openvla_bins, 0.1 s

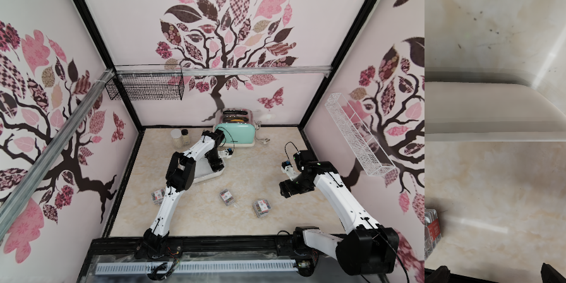R 362 227 788, -2 54 84, 96 -22 16, 85. L 15 145 998, 11 68 72, 39 64 -66, 83. Camera 886, -1 -64 -76

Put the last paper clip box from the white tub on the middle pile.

128 128 128 128 128 128 232 128 128 129 128 128 128 228
